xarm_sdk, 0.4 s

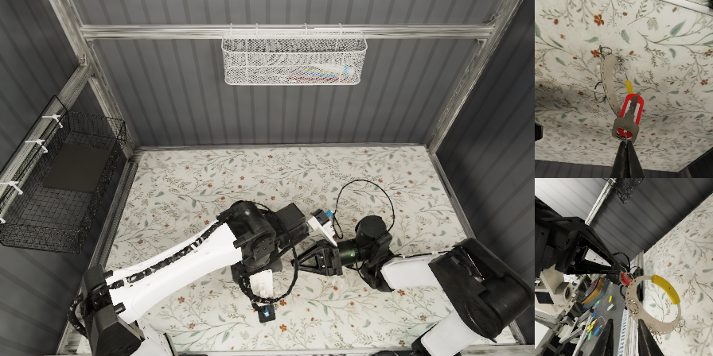R 192 -13 179, -21 98 0, 63 13 -76, 23. L 168 87 201, 16 4 -99, -22 98 1, 2. Camera -121 56 884, 63 0 -77, -2 -100 -1
right.set_servo_cartesian([192.0, -13.3, 178.8, -90.2, -40.3, 12.4])
right.set_gripper_position(204)
left.set_servo_cartesian([167.8, 87.0, 200.8, 179.6, 9.3, -167.6])
left.set_gripper_position(16)

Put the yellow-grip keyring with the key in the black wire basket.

right.set_servo_cartesian([187.7, -21.6, 173.6, -90.8, -38.1, 13.0])
right.set_gripper_position(214)
left.set_gripper_position(0)
